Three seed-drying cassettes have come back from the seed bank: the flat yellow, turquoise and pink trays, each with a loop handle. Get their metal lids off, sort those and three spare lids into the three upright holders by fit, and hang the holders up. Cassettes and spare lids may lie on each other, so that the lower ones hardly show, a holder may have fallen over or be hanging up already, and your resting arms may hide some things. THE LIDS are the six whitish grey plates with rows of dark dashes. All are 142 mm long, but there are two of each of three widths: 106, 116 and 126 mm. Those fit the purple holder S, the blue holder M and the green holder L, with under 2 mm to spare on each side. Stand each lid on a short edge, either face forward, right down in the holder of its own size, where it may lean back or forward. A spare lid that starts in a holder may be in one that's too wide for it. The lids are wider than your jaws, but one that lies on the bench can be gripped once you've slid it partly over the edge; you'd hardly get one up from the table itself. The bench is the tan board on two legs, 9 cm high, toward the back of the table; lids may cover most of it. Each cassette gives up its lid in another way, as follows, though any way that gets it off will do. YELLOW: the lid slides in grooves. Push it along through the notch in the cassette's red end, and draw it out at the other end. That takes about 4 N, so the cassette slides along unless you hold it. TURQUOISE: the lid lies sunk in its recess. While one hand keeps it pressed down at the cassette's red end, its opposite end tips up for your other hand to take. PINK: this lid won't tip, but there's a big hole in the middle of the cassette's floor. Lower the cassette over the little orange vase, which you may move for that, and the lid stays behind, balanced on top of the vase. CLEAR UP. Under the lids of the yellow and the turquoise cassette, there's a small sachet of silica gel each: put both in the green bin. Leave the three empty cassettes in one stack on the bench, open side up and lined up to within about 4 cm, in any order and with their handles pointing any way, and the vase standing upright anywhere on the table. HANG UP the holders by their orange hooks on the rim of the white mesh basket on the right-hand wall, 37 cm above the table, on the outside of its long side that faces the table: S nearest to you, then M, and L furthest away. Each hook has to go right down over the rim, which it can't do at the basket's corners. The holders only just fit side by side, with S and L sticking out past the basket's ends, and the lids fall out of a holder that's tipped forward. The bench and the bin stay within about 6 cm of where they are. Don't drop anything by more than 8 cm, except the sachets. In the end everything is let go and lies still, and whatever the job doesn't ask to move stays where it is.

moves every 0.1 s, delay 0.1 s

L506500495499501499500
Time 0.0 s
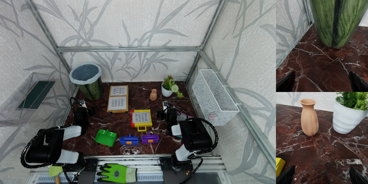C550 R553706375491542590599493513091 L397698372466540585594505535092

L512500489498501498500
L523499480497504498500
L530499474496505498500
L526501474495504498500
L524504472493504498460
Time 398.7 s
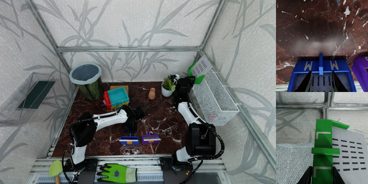C550 R595638393571501571501400501032 L487711326499600490600500499033

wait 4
R501500501500499500490 L500504500
R503500502501498500490 L501508500
R509500501 L501517499
R514501500501500500490 L502525499
R513506499500501499490 L503524500
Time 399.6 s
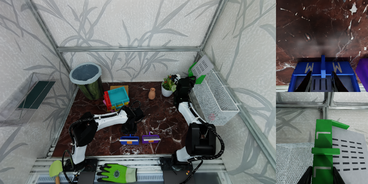C550 R597638393571501570501400500032 L485714325498599489600502499033

R510510499500501498490 L505519501
R504516500 L507510503501500497500
R502522498498500497490 L506505502
R502523497496501497490 L505502501
R501525497495501496490 L504502500500500499467
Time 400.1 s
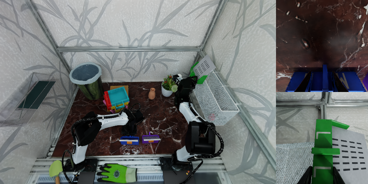C550 R599639393572498570500400497032 L485720325498599489600502499033

R500523498496500496490 L504501500500500499467
R500522497496500496490 L503501500500500499487
R499520497496500496490 L501501499500500500493
R498519497497500497490 L501501499500500500493
R498519497498500497490 L501501499500500500493
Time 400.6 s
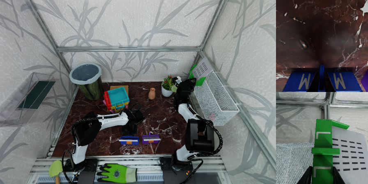C550 R599643393572496569496400498032 L486720325499599490600501499008

R497520497498499497490
R498519497497499498490
R498517497496500498490
R498514498496499498490
R498513498496499499490
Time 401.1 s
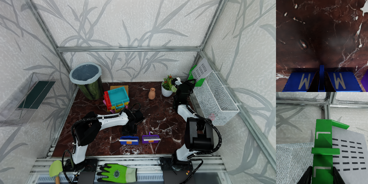C550 R599645393572494569494400497032 L486720325499599490600501499008

R498514498496499499490
R497514498496499499490
R498513498496499499490
R499508499
R499503500
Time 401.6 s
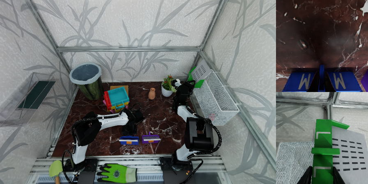C550 R599648392572495569494400499032 L486720325499599490600501499008

hold
hold
R499500501500500500523 L500495499
R499500501500500500523 L500490499
R500501500499500500517 L500478499500502500492
